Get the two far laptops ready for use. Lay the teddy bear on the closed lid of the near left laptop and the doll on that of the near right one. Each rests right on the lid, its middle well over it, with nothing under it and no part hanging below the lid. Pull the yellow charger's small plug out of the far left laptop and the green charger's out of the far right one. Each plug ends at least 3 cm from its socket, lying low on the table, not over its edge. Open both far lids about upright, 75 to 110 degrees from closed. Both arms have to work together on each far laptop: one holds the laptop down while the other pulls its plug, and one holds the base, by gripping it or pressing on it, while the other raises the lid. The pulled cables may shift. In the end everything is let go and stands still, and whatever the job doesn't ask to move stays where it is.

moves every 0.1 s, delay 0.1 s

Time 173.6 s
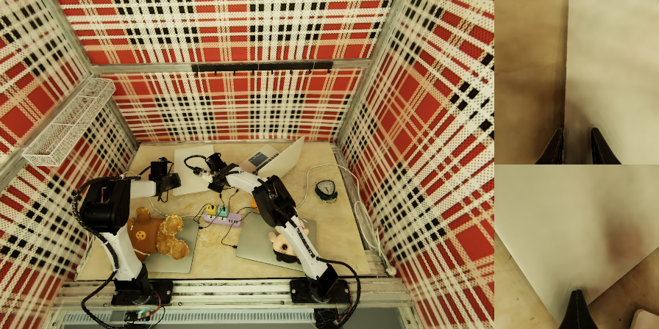C550 R456706397462584539533472590000 L409706403500574567597483519027

R509549473487496493500 L541444519516513491500
R509549473487496493500 L541444519515513491500
R509549472487496493500 L541444519515513490500
R509549472487496493500 L541444519515513490500
R508549472487496493500 L542444519516513490500
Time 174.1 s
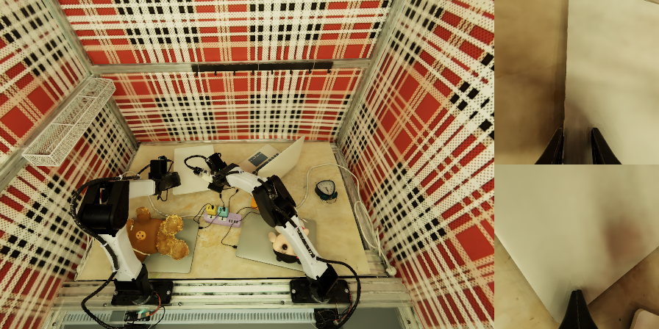C550 R456706398462584540533472590000 L409703403500574567597483519027

R508549473487495492500 L542444518516513490500
R508549472487495492500 L542445518516512490500
R508549473487495493500 L541447517515512491500
R507543475488496494500 L537453516514511491500
R507538478489496494500 L533458514513510492500
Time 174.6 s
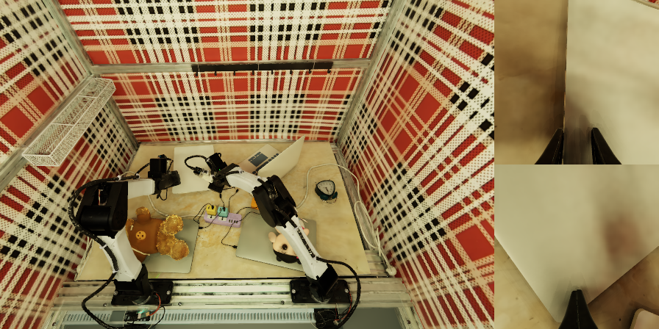C550 R456706398462584539533472590000 L409701403500574567597483519027

R506532482491497495500 L528465512512508493500
R506526484492497496500 L524469511511507494500
R505523486493497497500 L522472510510507494500
R505521487494498497500 L520475509510506495500
R505519489494498497500 L515477508510504496500
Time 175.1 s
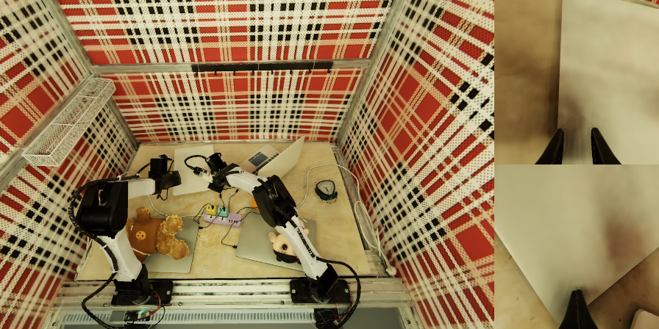C550 R456706397461583539533473590000 L413701403504574567597481515026

R506518491495499497500 L497479509509499499500
R506515492496499497500 L488480511510496500500
R506513493496499497500 L485480512510495501500
R506511494497499498500 L484482511509495501500
R506510494497499498500 L484482512509494501500
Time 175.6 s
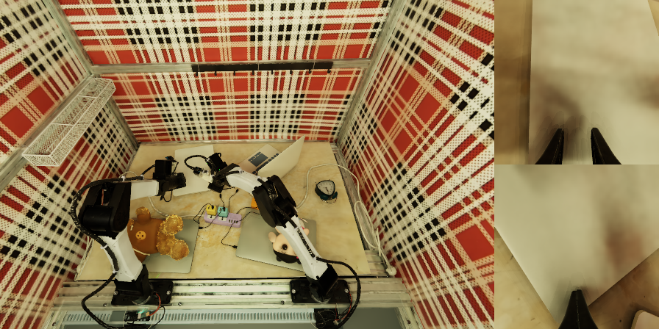C550 R456706397461583539533473591000 L418703401509575565597479510026

R506510494497499498500 L484480513510494501500
R506511494497499497500 L484480513510495501500
R506511494497499497500 L484480513510495501500
R506511493497499497500 L485479514510495501500
R506511494497499497500 L485479514510495500500
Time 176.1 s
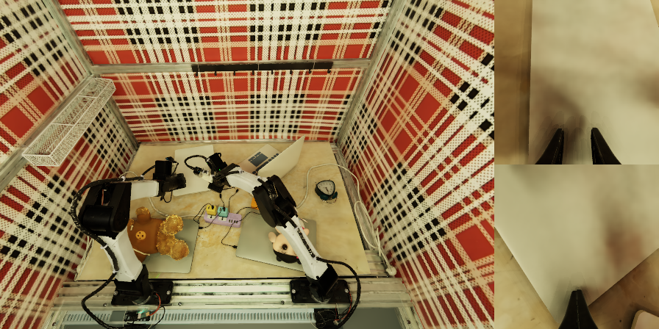C550 R456706397461583539533473590000 L418703401509575565597479510026

R506511493497499497500 L486480513509495501500
R506511493496499497500 L490483510508496501500
R506511494497499497500 L495485507506498501500
R506511494497499497500 L499490504504499500500
R506510494497499498500 L500495502
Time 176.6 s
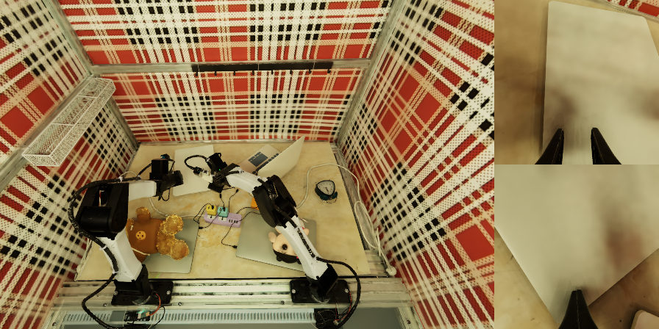C550 R456706397461583539533473590000 L414699404506570571597479513026

R506511494497499497500
R506511494497499497500 L500502499
R506511494497499497500 L500502499
R506511494497499497500 L500502499
R506511494497499497500 L500502499
R506511494497499497500 L500502499
R506511494497499497500 L500502499
R506511494497499497500 L500502499
R506511494497499497500 L500502499
R506511494497499497500 L500502499
R504504498498499498500 L499502494492501499500
R501497502499499499500 L498502490485502499500
R501493502 L497499488480503498500
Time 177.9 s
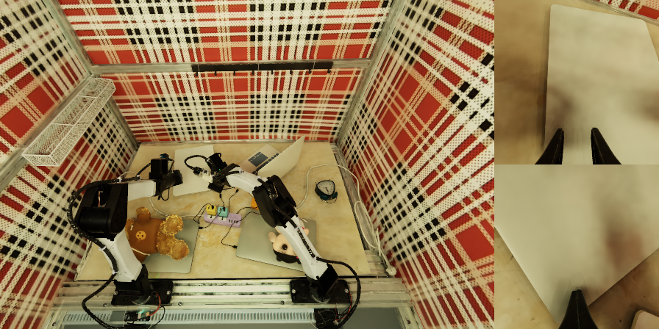C550 R456706397461583539533473591000 L413699403505573568597480515026

R501490502 L498497487478504498500
R504491502 L499502481475506497500
R505491503 L500509475472507497500
R506490504 L500516472469507497500
R508490505 L500521470468507497500
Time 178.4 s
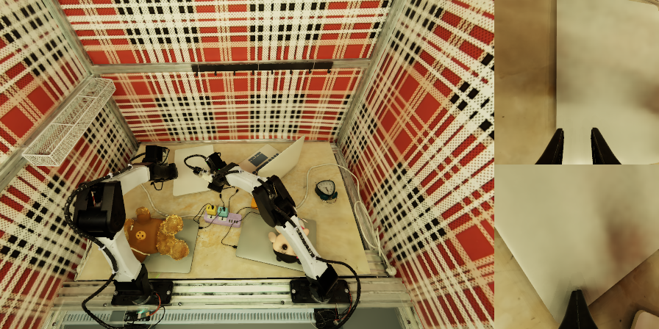C550 R456706397462584538532474591000 L410693402508586551597481517026

R507490505 L501523469467506497500
R506490504 L501522468468506497500
R505490503 L501521471468506496500
R506490503 L501521472469506496500
R506490503 L502518476476505497500
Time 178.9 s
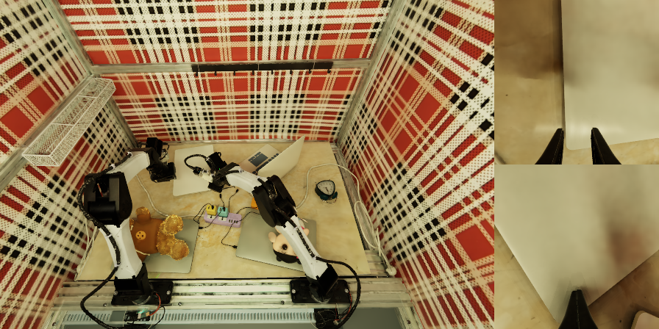C550 R456706397461584538532474591000 L409697398512596524597484518026

R505490503 L503517476482504497500
R505490503 L504515477488503497500
R505490503 L503513485492503497500
R505491503 L502515488494502498500
R503491503 L502517488494502498500
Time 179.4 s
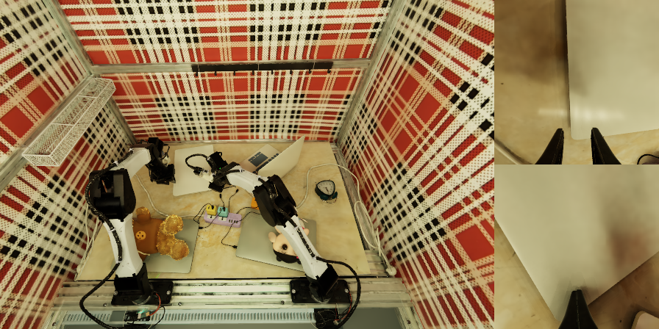C550 R456706397461585536530475592000 L408699394513598511597485518026

R501491504503501500500 L502517488494502498500
R499490505503501501500 L502513491495502498500
R498491505503501501500 L503511493496502498500
R497491505503501502500 L503510494496502498500
R497491505503501502500 L504510493496502498500
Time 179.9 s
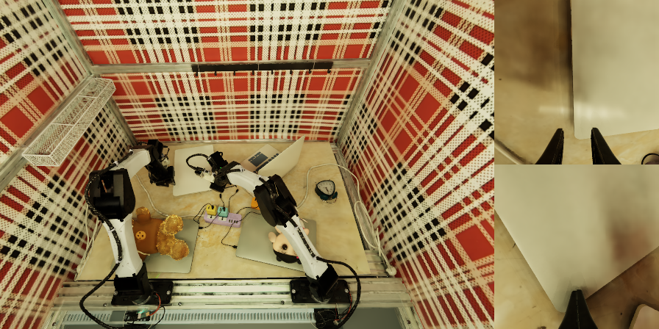C550 R458706396463586535530476592000 L408701392513599509597485518026

R496492504503501502500 L504510493496502498500
R496492504503500502500 L503510493496501498500
R496492504503500503500 L503509495497501499500
R495492503503500503500 L502506497
R495492503503500503500 L501503499
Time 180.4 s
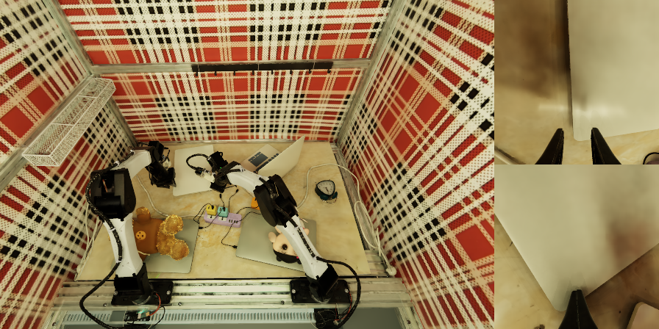C550 R459706397464586536531475592000 L408703391515599506597484517026

R495492504502500503500
R494492504502500503500
R495492504502500503500
R495493503502500502500
R496494503
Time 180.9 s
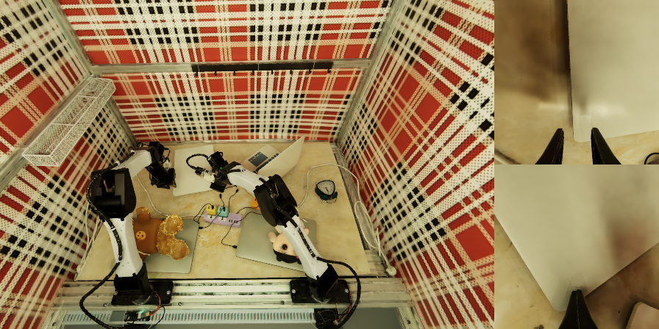C550 R458706397463586536531474592000 L408703391515599506597484517026

R497494502
R498495502
R498495502
R498496501
R498497501
hold
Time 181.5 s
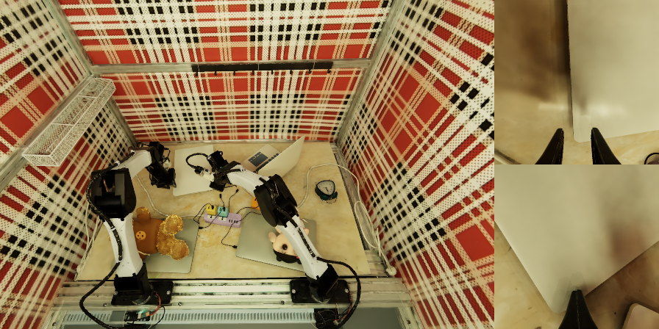C550 R458705398462585537531474591000 L408703391515599506597484517026

hold
R501502499
R501502499
R501502499
R501502499
R501502499
R501502499
R501502499
R501502499
R501504498 L500503500
R501507498 L500506500
R501509499 L500509500
R501512499 L500511499
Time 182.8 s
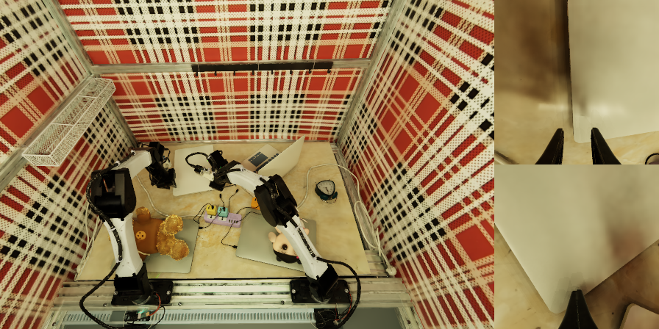C550 R457704398462584538532473591000 L408704391515599506597484517026

R501513499 L500511500
R501514499 L501510500
R502515497 L501509500
R502517496498500499500 L500508500
R503518495497499498500 L499507499498499500500
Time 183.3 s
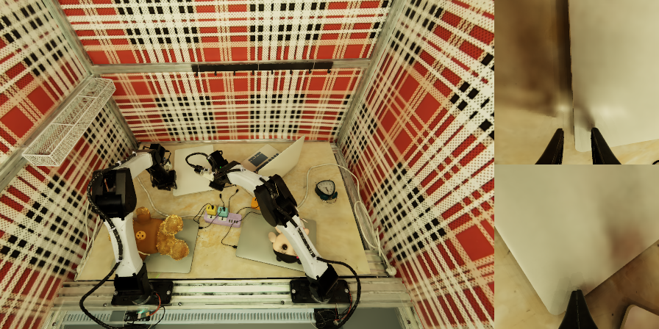C550 R457705398462584538532473591000 L408707391515599506597484517026

R502517495497499498500 L499507498
R502517496497499498500 L500505499
R502517495497499498500 L500503500
R503517496497499498500 L500503500
R502517496497499498500 L499503500
R502517495497499498500 L500503500
R502517495497499498500 L500503500
R502517496497499498500 L500503500
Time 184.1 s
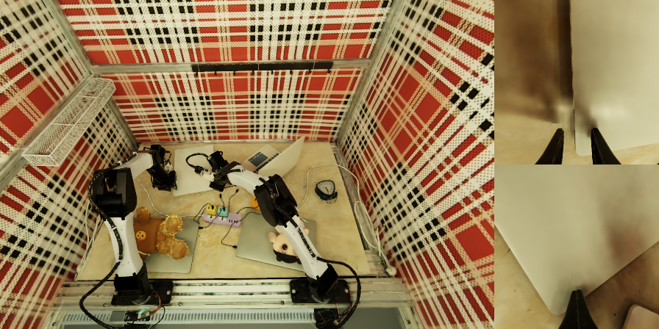C550 R457705398462584538532473591000 L408708390515599506597484517026

R503516496 L499503500
R503516496 L499503500
R502514496 L500503500
R502510497 L500503500
R502510497 L500503499
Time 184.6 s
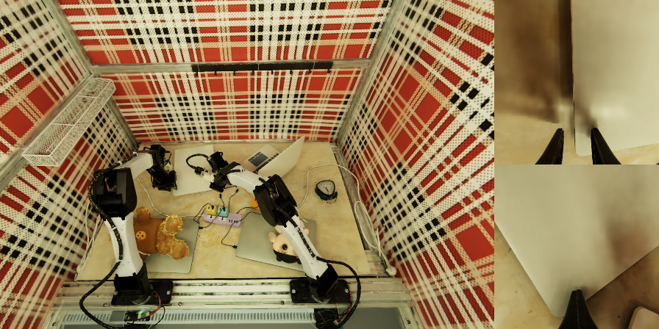C550 R457706397462585537531474591000 L408708390515599506597484518026

R502510498 L500502499
R502510498 L500502499
R502510498 L500502499
R502510497 L499502499
R502509497 L500502499
R503509497 L500502499
R503510497 L500502499
R503509497 L500502499
R503509497 L503502499
R503509496 L506502499500501498500
R503509496 L508502500
R502509496 L511502501
R503509496 L514501501501501497500
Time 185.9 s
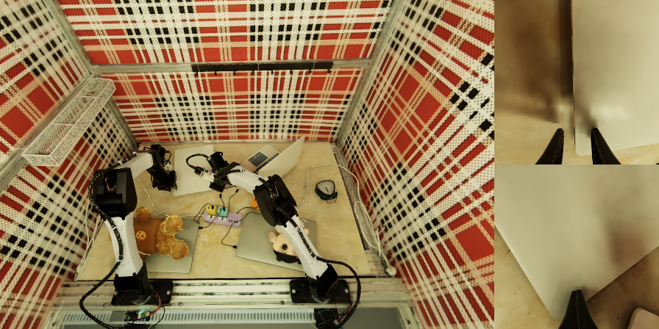C550 R457706398461584537531474591000 L408708390515599505597484518026

R503509496 L517500502501502496500
R503509497 L520500503501503496500
R503509497 L523500504502503495500
R503509496 L522500503502503495500
R503509496 L522500503501503495500
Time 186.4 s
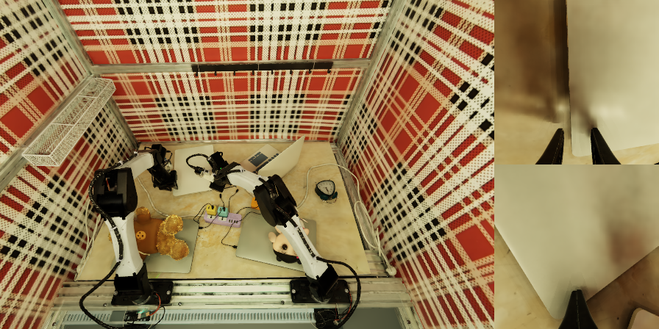C550 R457706398461584537531474591000 L410708391516599506597483518026

R503509496 L519499501501503495500
R503509497 L517499500501503495500
R503509496 L517499501501503495500
R503509497 L515499500501502496500
R503509496 L514499500501502496500
R503509496 L514499500501502496500
R503509497 L514499500501502496500
R503509497 L514499500501502496500
R503509497 L514499500501502496500
R503509496 L514499500501502496500
R503509496 L514499500501502496500
R503509496 L514499500501502496500
R503509496 L514499500501502496500
R503509497 L514499500501502496500
R503509497 L514499500501502496500
R503509496 L514499500501502496500
R503509496 L514499500501502496500
R503509496 L514499500501502496500
R506521492495500496500 L522497502501503494500
R508533487492500494500 L530496504501504491500
R509544481489499492500 L538494506503505489500
R510554476487498491500 L545491508504506486500
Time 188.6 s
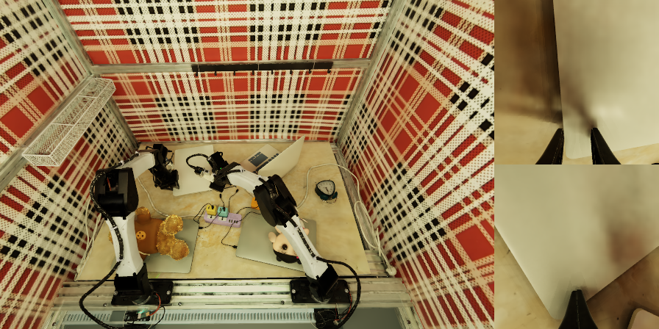C550 R457706398461584537531474591000 L411708392516598506597483518026

R511555474486498491500 L547488509506507485500
R511557471485498490500 L550484511507507484500
R512556471485498490500 L551480512507507483500
R513556470485498490500 L551476513508508483500
R514556469485498489500 L552473513508508483500
